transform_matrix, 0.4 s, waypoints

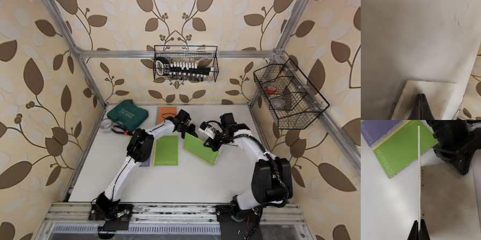R 303 -167 138, 19 57 -80, 81 -55 -19, 2. L 440 -132 15, 2 -71 -70, 0 -70 71, 0. Camera -142 -38 884, 64 1 -77, 1 -100 -1
right matrix: 0.548 0.814 0.190 0.303 0.616 -0.547 0.567 -0.167 0.566 -0.194 -0.801 0.138; gripper: 0.002
left matrix: 1.000 -0.005 0.016 0.440 0.008 -0.703 -0.711 -0.132 0.015 0.711 -0.703 0.015; gripper: 0.000

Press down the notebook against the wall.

right matrix: 0.579 0.814 0.044 0.313 0.636 -0.484 0.600 -0.184 0.510 -0.319 -0.799 0.134; gripper: 0.000
left matrix: 1.000 0.019 0.006 0.433 0.018 -0.717 -0.697 -0.124 -0.009 0.697 -0.717 0.022
